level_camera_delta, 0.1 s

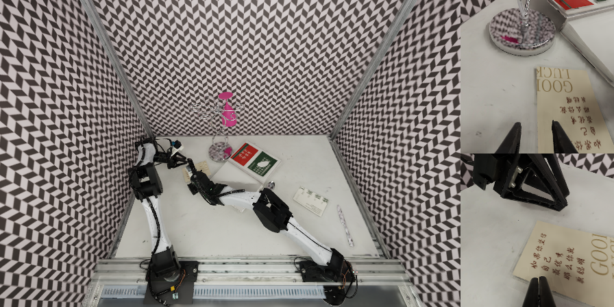R -209 836 512, -57 47 67, 76 0 65, 0. L -263 826 621, 81 54 23, 35 -12 -93, 31. Camera 881, -1 78 63, 100 1 0

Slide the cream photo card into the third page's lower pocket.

R500501499501500500500 L500504501499500501500
